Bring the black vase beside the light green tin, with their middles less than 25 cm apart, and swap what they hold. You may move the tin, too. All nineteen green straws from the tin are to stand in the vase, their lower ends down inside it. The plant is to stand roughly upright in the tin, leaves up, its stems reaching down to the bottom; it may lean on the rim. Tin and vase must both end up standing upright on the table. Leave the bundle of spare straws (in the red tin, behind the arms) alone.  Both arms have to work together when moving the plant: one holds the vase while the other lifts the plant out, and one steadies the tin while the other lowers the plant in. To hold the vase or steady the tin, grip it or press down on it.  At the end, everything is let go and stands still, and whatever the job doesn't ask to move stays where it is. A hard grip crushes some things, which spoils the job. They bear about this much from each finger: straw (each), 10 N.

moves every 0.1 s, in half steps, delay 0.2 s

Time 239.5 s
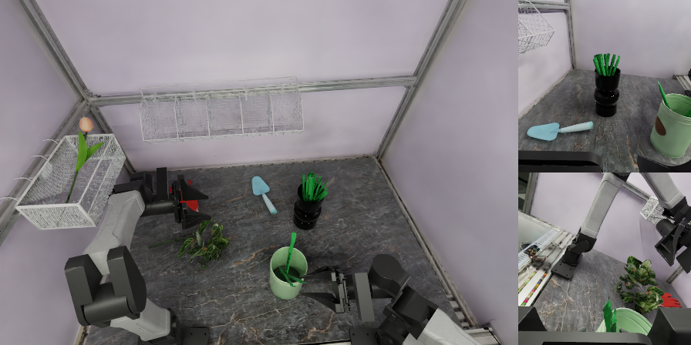C549 R521674300401513496491457590037 L458663351595513528528499404074

R481484513506506504500
R481482509506504506500
R480484505504502504500
R480484505504502504500
R480480505506502506500
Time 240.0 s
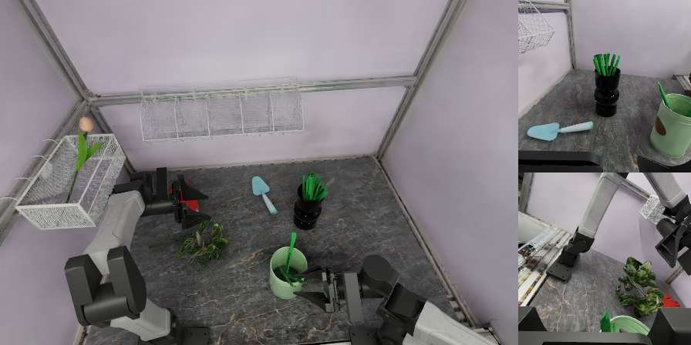C549 R517674301401513497491457590037 L458663351595513528528499404074

R482478505506502506500
R488476505506502506500
R492476503506502506500
R496476504504502506500
R496476502504500506500
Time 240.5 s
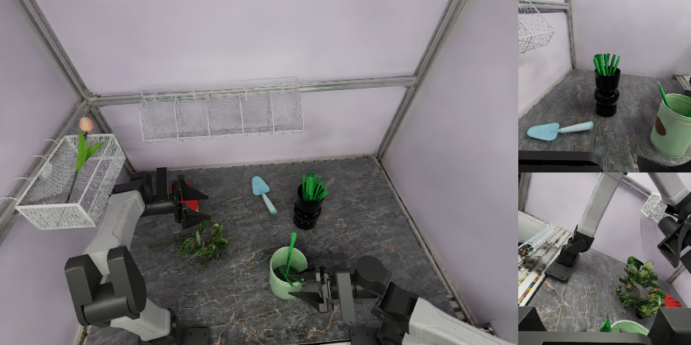C549 R514676301401514498492457590037 L458663351595513528528499404074

R496478500504500504500
R496478500504500504500
R496480500
R498480500
R498480502
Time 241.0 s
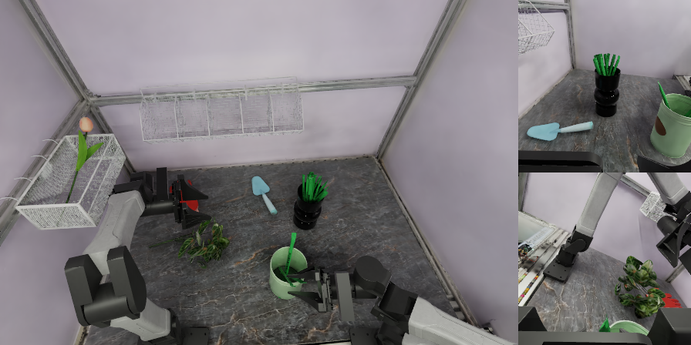C549 R514675301401514498492457590037 L458663351595513528528499404074

R498484500
R498490500
R500498498
hold
R500502500500500500471
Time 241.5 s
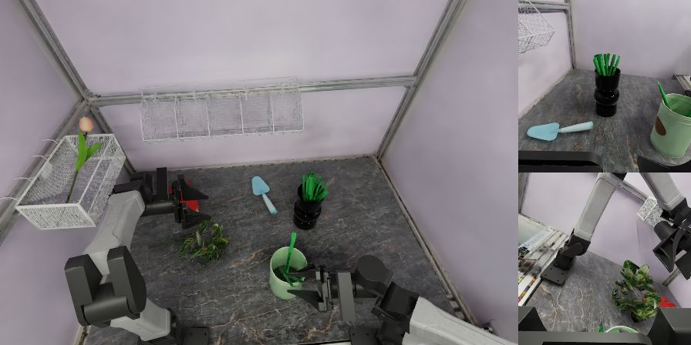C549 R513673301401512498493456589037 L458663351595513528528499404074

R500502500500500500471
R500502500500500500484
hold
R500504500
R500504500
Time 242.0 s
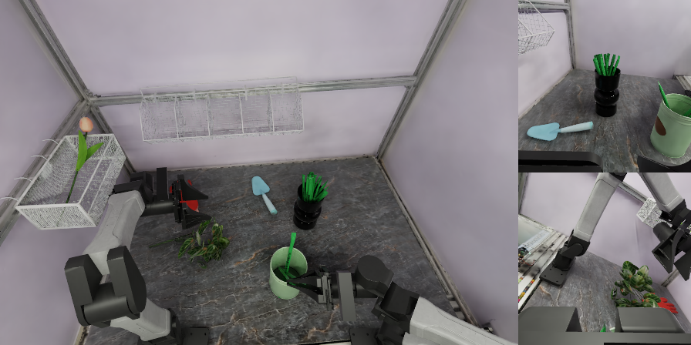C549 R513672301401512499493455589007 L458663351595513528528499404074

R500504500
R500504500
hold
hold
hold
R500504500
R500504500
R500504498
R500506498
R500506498
R500506498
R500506500
R500504500
R500504500
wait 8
R500502498500500500508
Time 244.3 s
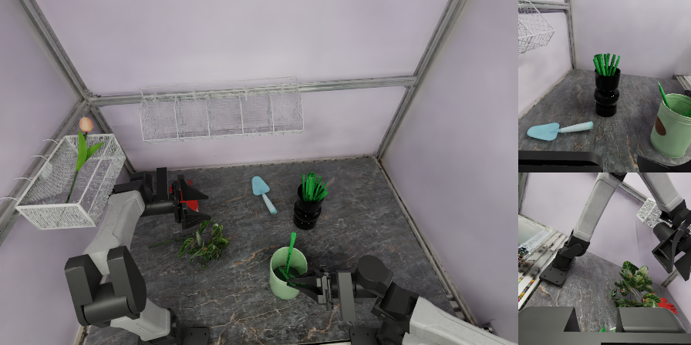C549 R513672301401512498493455589007 L458663351595513528528499404074

R500500498500500500508
R500500500500500500495
R500498500500500500490
hold
hold
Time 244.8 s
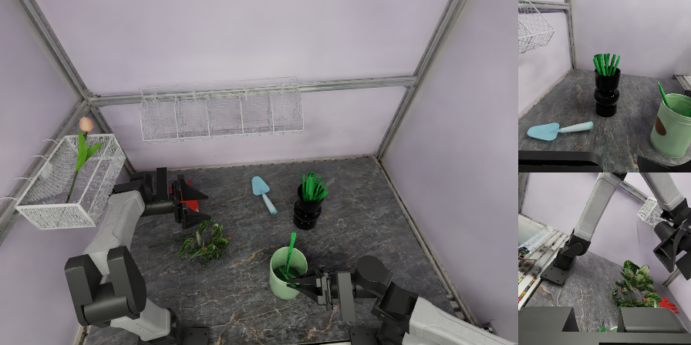C549 R513673301401512498493455589005 L458663351595513528528499404074

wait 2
R502484494498500500508
R505466486
R507442478
R508422476
R510408477
R512412475
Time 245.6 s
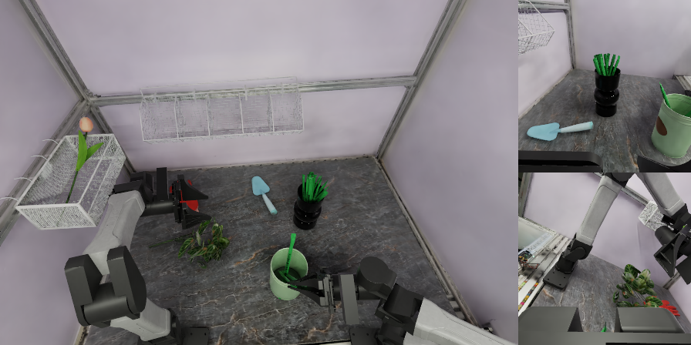C549 R513666298401511497492455589005 L458663351595513528528499404074

R511444485498504494500
R510476495496506494500
R510502505497506492500
R508506503496504494500
R506498502
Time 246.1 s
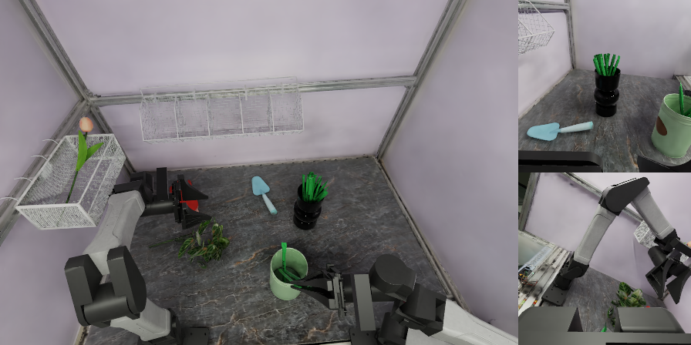C549 R514655295401510496492454589005 L458663351595513528528499404074

R504492502
R504490502
R504486502
R502486502
R502488502
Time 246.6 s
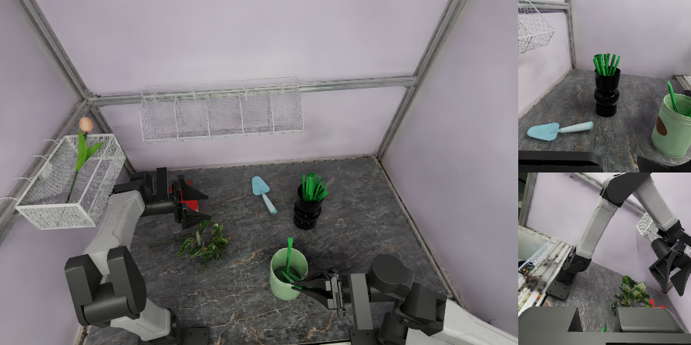C549 R515657295401513497492456590005 L458663351595513528528499404074

R500496502
hold
hold
hold
R502462496496504500500
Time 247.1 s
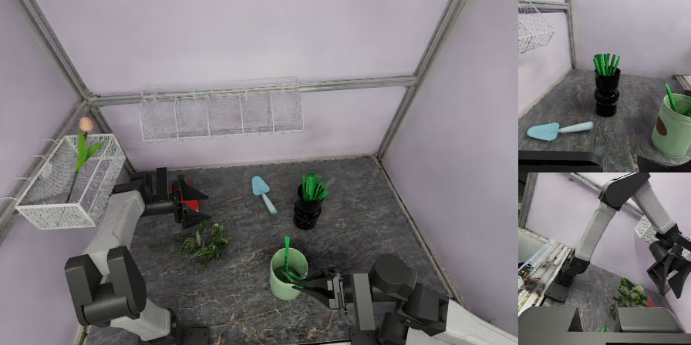C549 R515655295401512497492456589005 L458663351595513528528499404074

R505424490492508499500
R506390498488512499500
R506388506484514499500
R502416532475518490500
R497440548467520484500
R496444562463522481500
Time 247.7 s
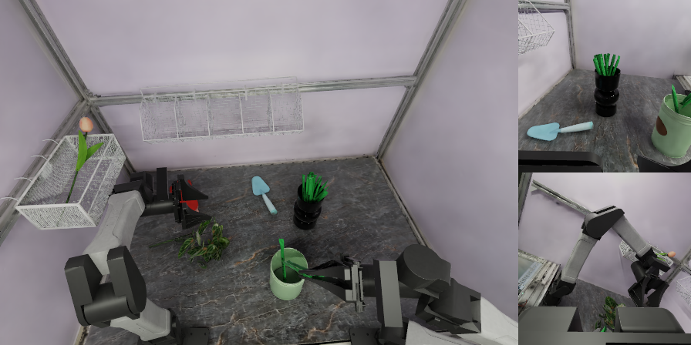C549 R516629294400504503501457590005 L458663351595513528528499404074

R496440564461520485500
R497446568463516487500
R497454570463514489500
R493486570465508490500
R491508570469502490500
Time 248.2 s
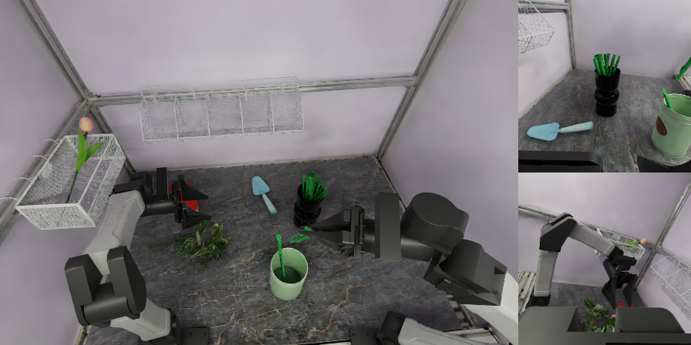C549 R516610312403510521518474595005 L458663351595513528528499404074

R492522566470500492500
R489520567474498494500
R487514567478498497500
R487512571480500499500
R489512547484498499500
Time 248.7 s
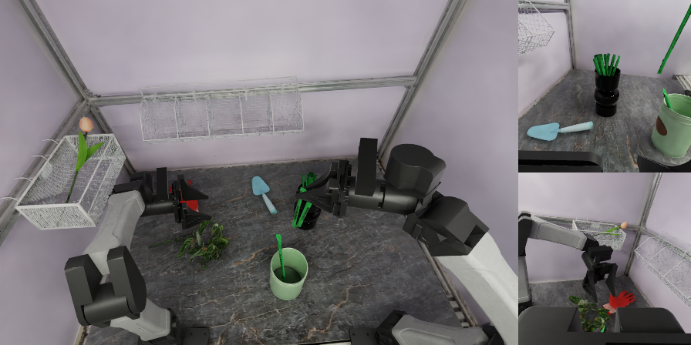C549 R516610330405517527525487596005 L458663351595513528528499404074

R489512549484498499500
R490508557484498499500
R491506572484500499500
R490514557484500499500
R491520545484498499500
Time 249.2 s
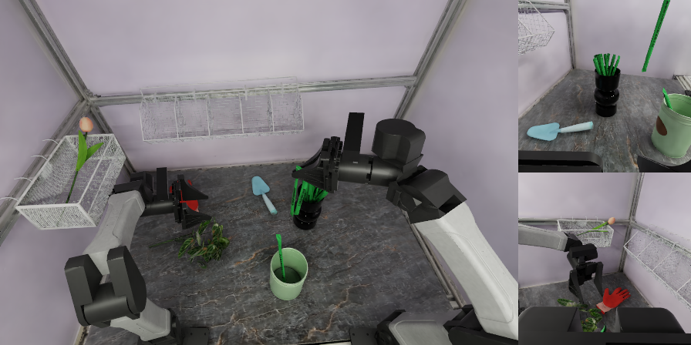C549 R515608344406519530529493595005 L458663351595513528528499404074

R492518536484498499500
R491512538488498499500
R492514534488498499500
R492518528488498499500
R493518522488498499500
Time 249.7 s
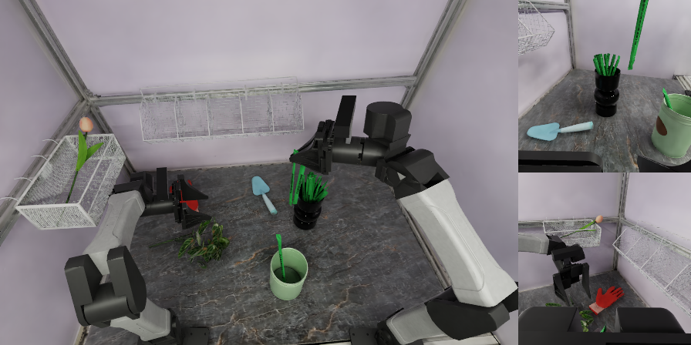C549 R515609353407520532532498595005 L458663351595513528528499404074

R493518520490498497500
R493516520490496497500
R493518520490498497500
R495520522490498499500
R493522516490496499500
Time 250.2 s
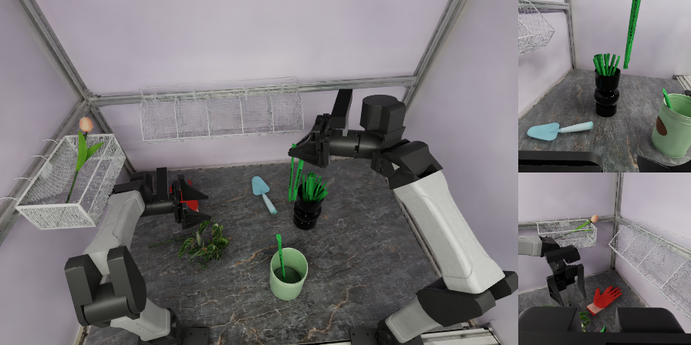C549 R514608357408521533534500594005 L458663351595513528528499404074

R493520512490496499500
R494518506492496499500
R494516502492496499500
R494516502494496498500
R494516502494496498500
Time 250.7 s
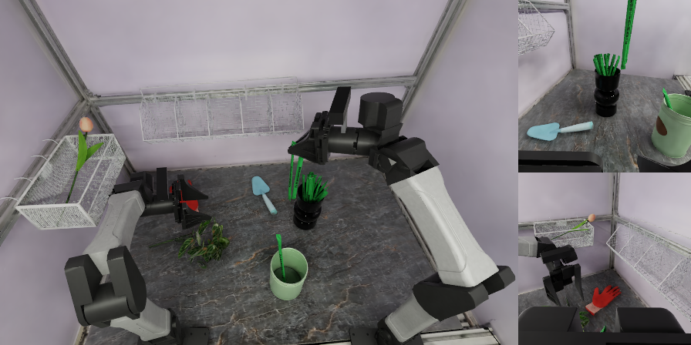C549 R514609359408522533534502594005 L458663351595513528528499404074

R494516504494496498500
R496512504
R496508502
hold
R500496498
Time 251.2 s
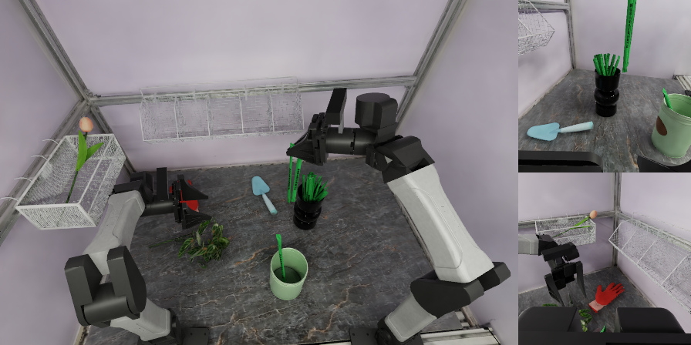C549 R513611359408524530533505594005 L458663351595513528528499404074

R500496498
R500496498
R500496498
R502496498
R500496498
R500496498
R500496498
R502496498
R500496498
R500496498
R500496498
R502496500
R502496500
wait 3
R517512515
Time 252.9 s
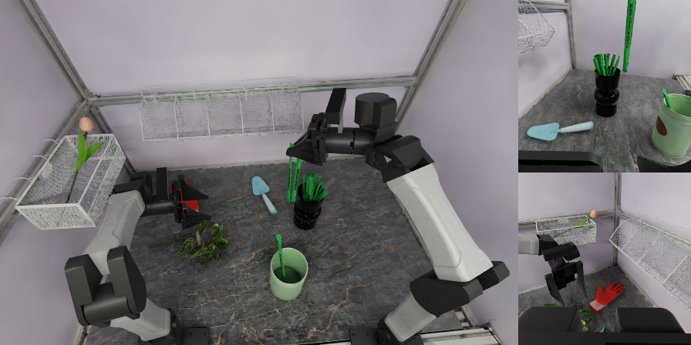C549 R513611359408524530532505594005 L458663351595513528528499404074

R536526532
R555528552
R560530562
R541524551
R536526555498492502500
R542526555496492502500
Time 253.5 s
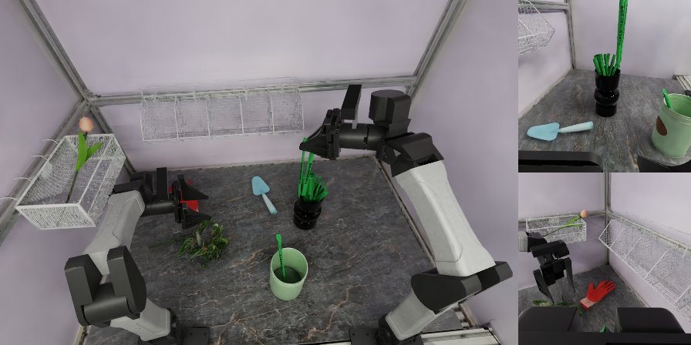C549 R523612366409522534536503593005 L458663351595513528528499404074

R539522547496494502500
R535546540496494500500
R524572530494494500500
R511598521494492502500
R505608516496494502500
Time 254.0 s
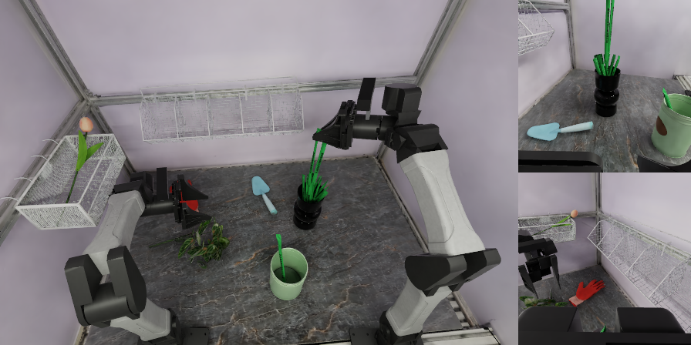C549 R532615376408521533534503594005 L458663351595513528528499404074

R503574508506496502500
R502546504518498505500
R502536502524498506500
R502544502522498505500
R501552508516500505500
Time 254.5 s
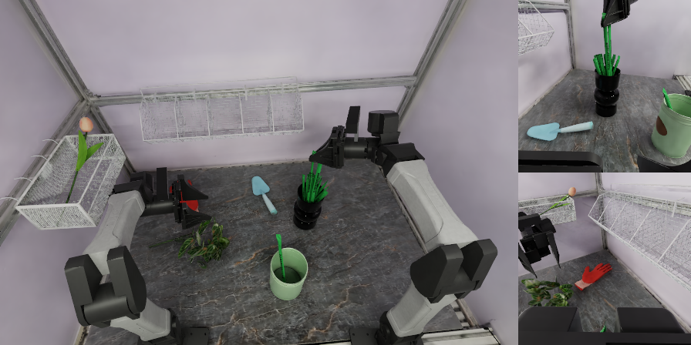C549 R533638376408524529533511594005 L458663351595513528528499404074

R501564512514500503500
R503570508512500503500
R503566508512500503500
R503558508514502503500
R503536508514502503500
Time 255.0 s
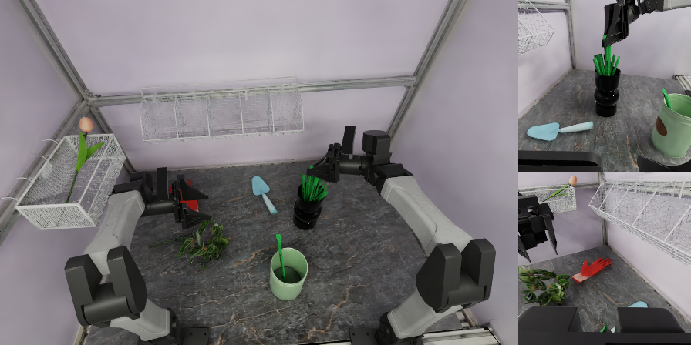C549 R533652376407523529532510594005 L458663351595513528528499404074

R503522508514502503500
R503504508514502503514
R506500506512502503500
R506500504508502503500
R506502500504502502488
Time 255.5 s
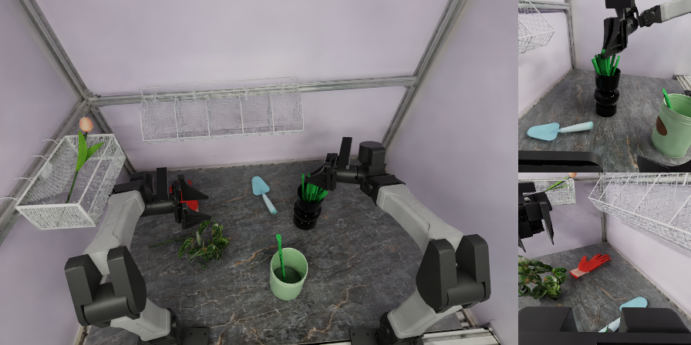C549 R533659377407522529531507595015 L458663351595513528528499404074

R504504498502502500489
R504506496
R504506498
R502502498
hold
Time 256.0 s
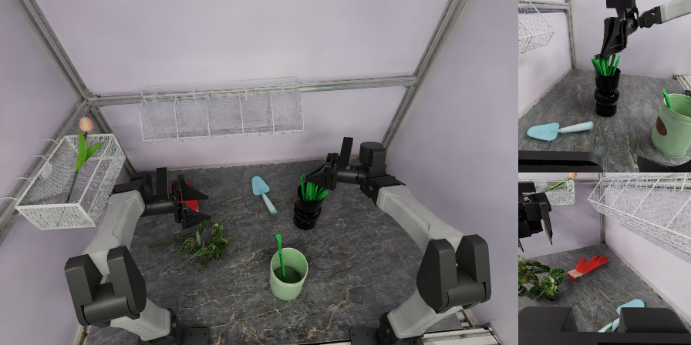C549 R533659377407521530532505595009 L458663351595513528528499404074

hold
R500498500500500500518
R500502502498500500518
R500502502498500500510
hold
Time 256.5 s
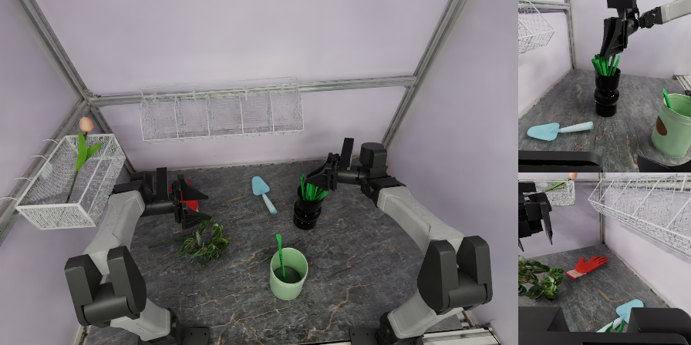C549 R533659377407520531532504595029 L458663351595513528528499404074

hold
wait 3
R510476497
R520448493
R541418485
R552398475
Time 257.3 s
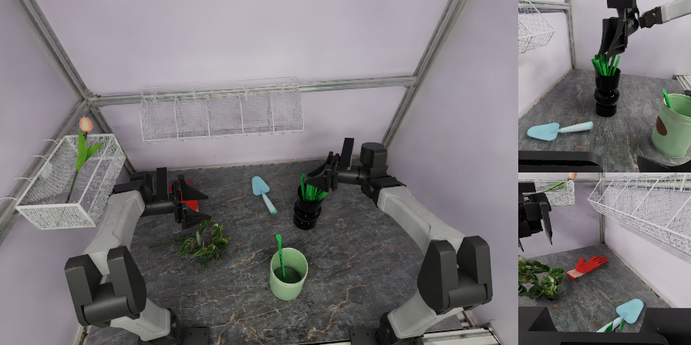C549 R535657378407521531533505594028 L458663351595513528528499404074

R551404451498496500500
R541420433494496498500
R504466414482498495500
R474502408476500494500
R456528407470504492500
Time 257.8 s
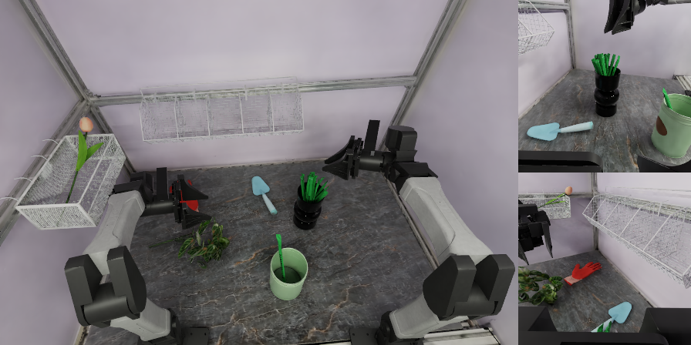C549 R545639373409521535537503593028 L458663351595513528528499404074

R461538431474504492500
R464546439470508492500
R466548442469514490500
R459552427467516490500
R466538440473512490500
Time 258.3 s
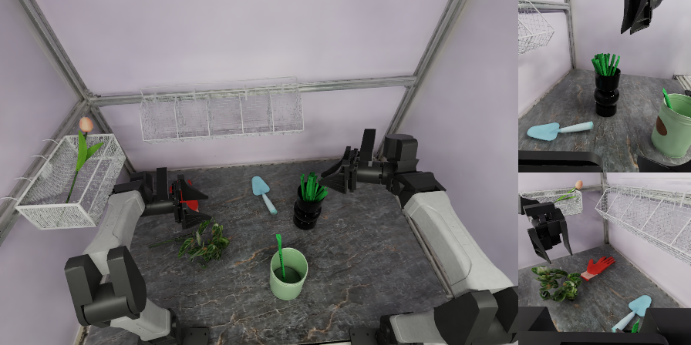C549 R538642359410528533538511592028 L458663351595513528528499404074

R470536442475514490500
R470540442473518490500
R461552427467518488500
R472542442473514490500
R476540446473518490505
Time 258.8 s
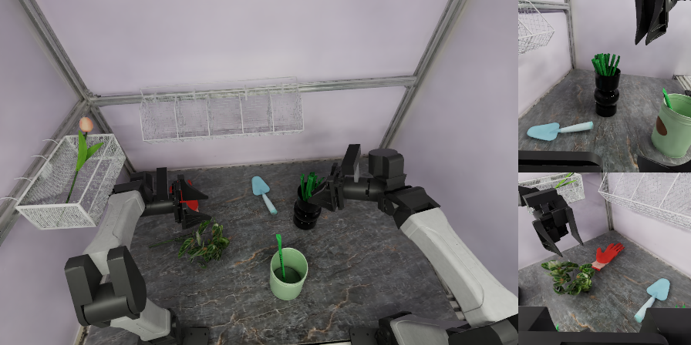C549 R530646347413536533542520589028 L458663351595513528528499404074

R474546444471518488505
R463554427469518486500
R474544442473516488500
R479552450475518488500
R481558459477520488500
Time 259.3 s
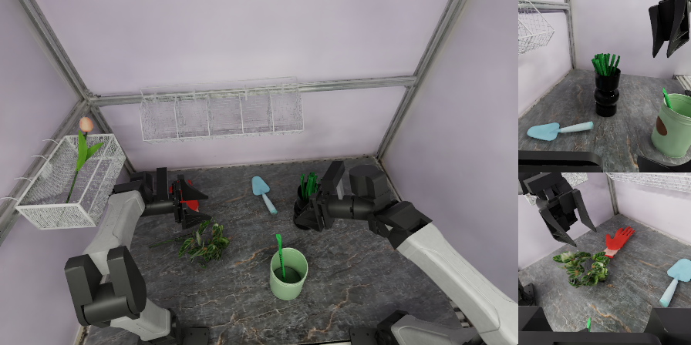C549 R521651334416544532546528584032 L458663351595513528528499404074

R475564454477518488500
R482546469482514493500
R491538491490512495500
R494536504496510498500
R492540503498506500500
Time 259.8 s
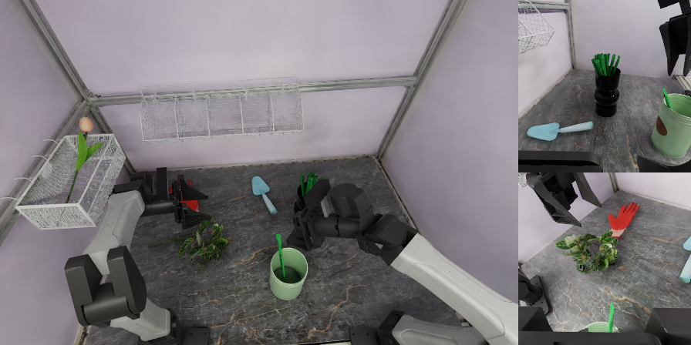C549 R516659325421553530553535577032 L458663351595513528528499404074

R488536501
R486528501
R486520501
R486518501
R486520501
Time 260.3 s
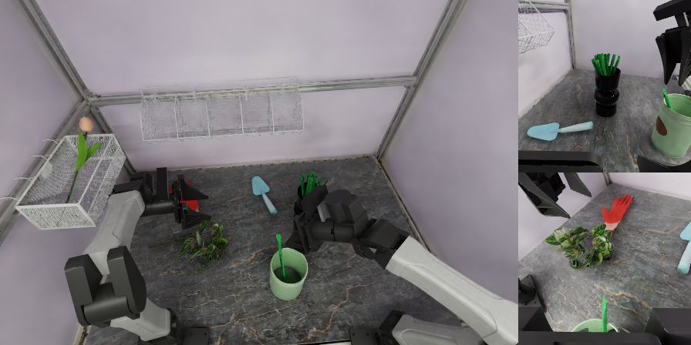C549 R516666326422555532556536575032 L458663351595513528528499404074

R486520501
R488518499
R490514499
R492512499
R492512499
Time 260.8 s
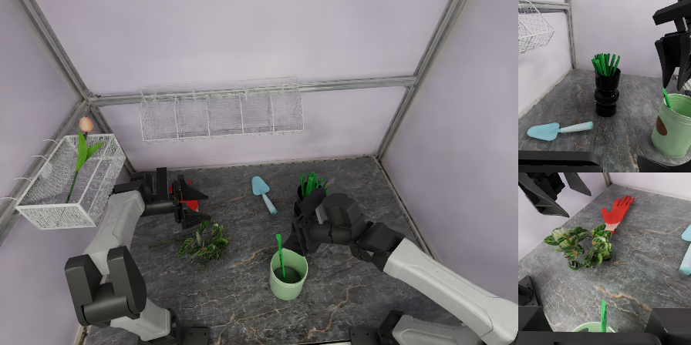C549 R515668326422554532556536575032 L458663351595513528528499404074

R494512498
R494514498
R496512498
R496506500
hold
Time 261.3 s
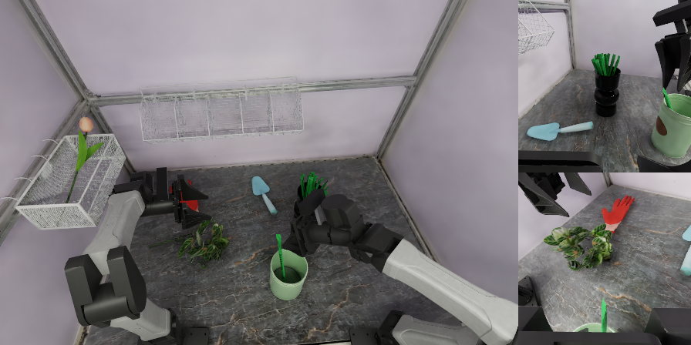C549 R515669326422553532556536575032 L458663351595513528528499404074

hold
hold
R500504500
R500504500
R500504500
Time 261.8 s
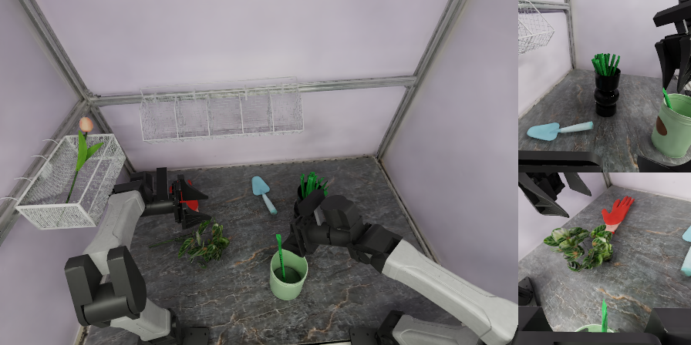C549 R514669326422553533556536575032 L458663351595513528528499404074

hold
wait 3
R490512503
R482522507
R481524509
R481518511
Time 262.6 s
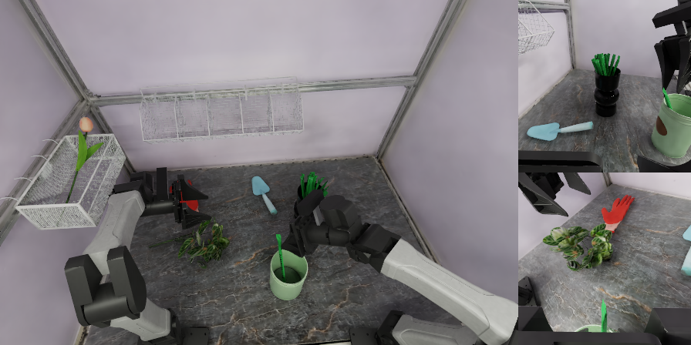C549 R513670326422554532556536575032 L458663351595513528528499404074

R481508515
R477502514
R483500511
R485500509
R485498511
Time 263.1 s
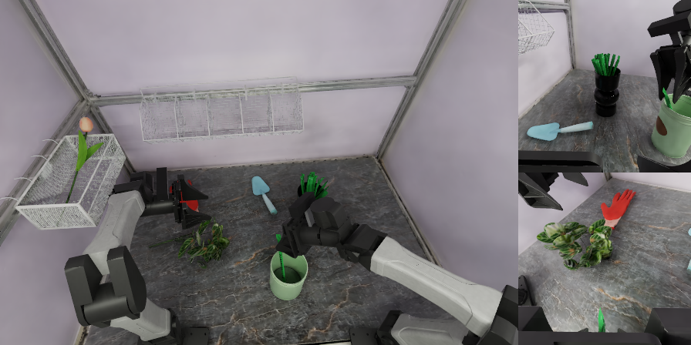C549 R510675328423555531556536575032 L458663351595513528528499404074

R483502511
R483504511
R485500509
R489494507
R494490506
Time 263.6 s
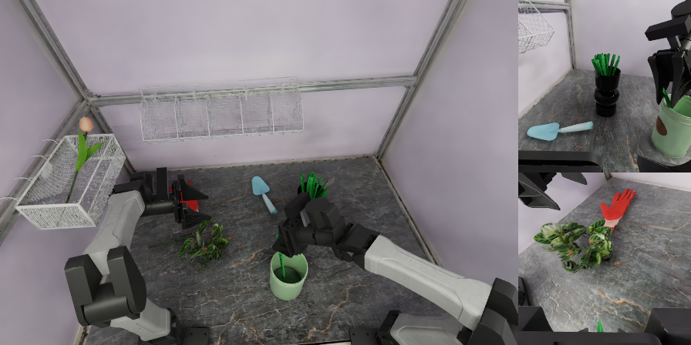C549 R508676329423555531556536575032 L458663351595513528528499404074

R496490506
R496492506
R496492506
R496492504
R498494504
R498494502
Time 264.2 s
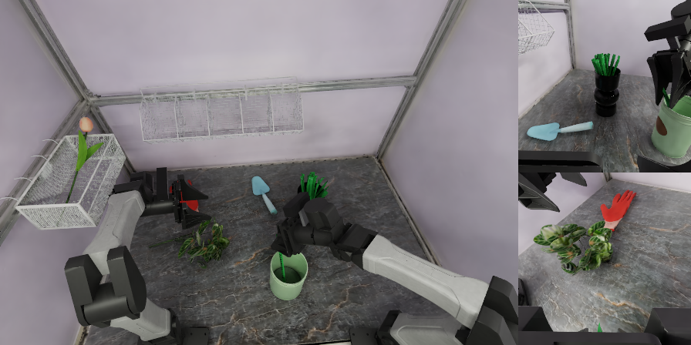C549 R507676329422554532556536575032 L458663351595513528528499404074

R498494502
R498494502
R498494502
R498496502
R498494502
R498494502
R500494502
R500496500
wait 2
R500498500500502500476
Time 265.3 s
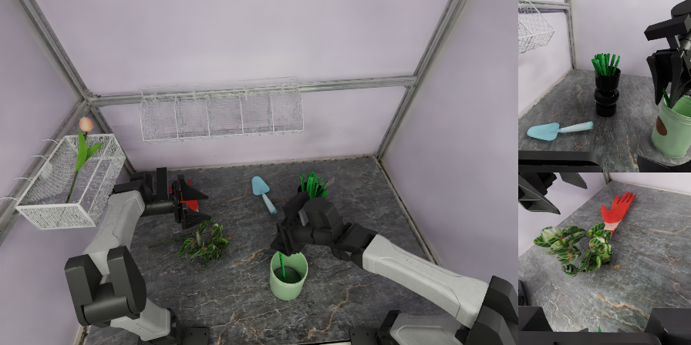C549 R507676330422554532556536575032 L458663351595513528528499404074

R500498500500502500477
R500498500500500500488
R500498500500500500505
hold
hold
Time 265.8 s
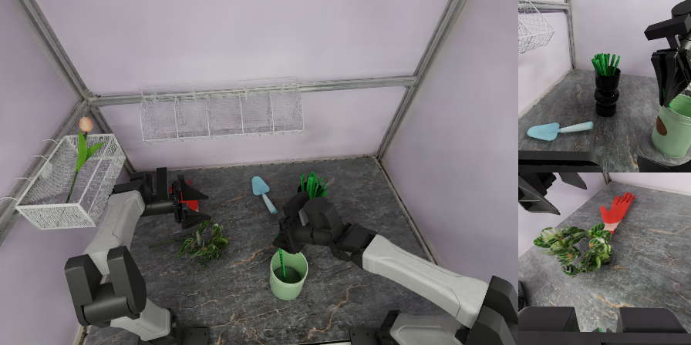C549 R506676330422554533556536574007 L458663351595513528528499404074

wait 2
R500502500498500500508
R500502500498500500508
R500502500498500498495
R500504498498500498490
R502506498
R502508496
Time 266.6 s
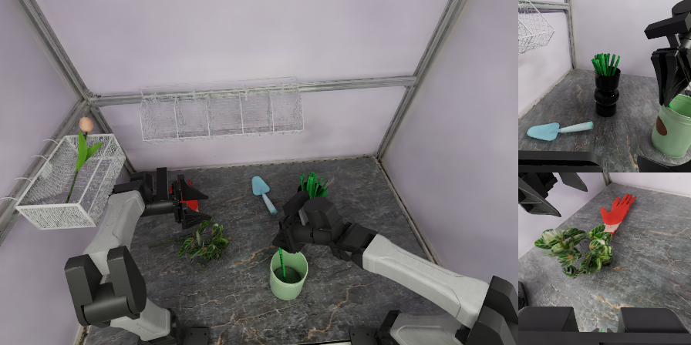C549 R506675330422553533556536575006 L458663351595513528528499404074

R504510496
R504508496
R502508496
R502506498
R502504498
R502504498
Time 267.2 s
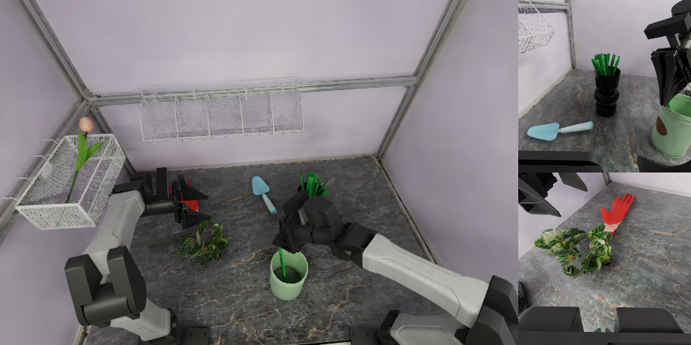C549 R506675330422554533556536574004 L458663351595513528528499404074

R502504498
R502504498
R502504498
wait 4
R499476508
R497450518
R492418530502500502500
R489394539506498504500
R495384544508498505500
R497384542506496502500
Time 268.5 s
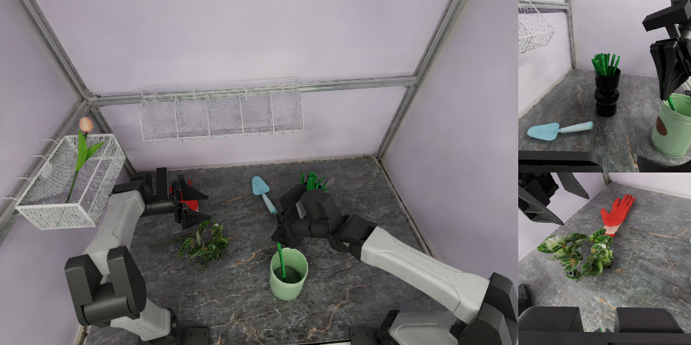C549 R504666333423554533557536574004 L458663351595513528528499404074

R500384536508494501500
R504386530510490501500
R510382523516488503500
R517380519522486503500
R523382522528484506500
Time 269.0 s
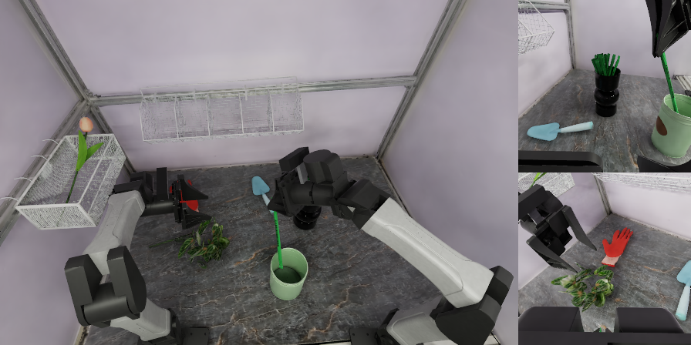C549 R502642342421549537556533576004 L458663351595513528528499404074

R526386526532482506500
R535412540536482506500
R539434551540480509500
R533462546534480506500
R520470537532482506500
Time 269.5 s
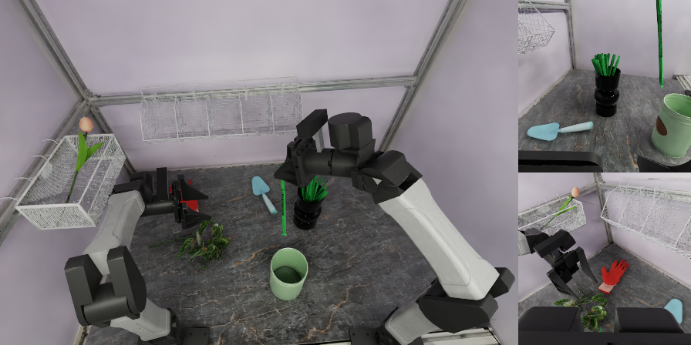C549 R509618350417537541551520584004 L458663351595513528528499404074

R506470528530482508500
R502470526527484510500
R502476526525486510500
R504478526524490508500
R504476524524490508500
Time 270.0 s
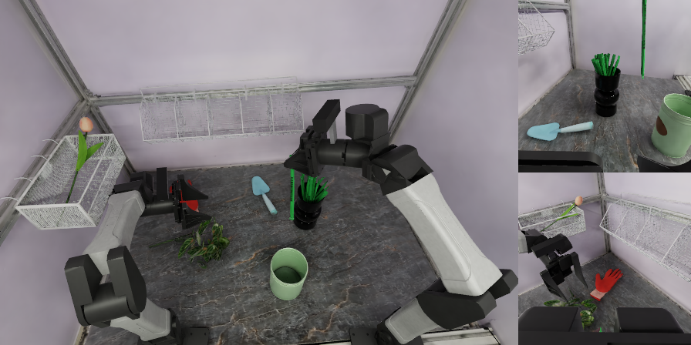C549 R512616355414532540546514588004 L458663351595513528528499404074

R505472522524490508500
R505474522522492507500
R503478518520492507500
R499484514516492505500
R497486510514494505500
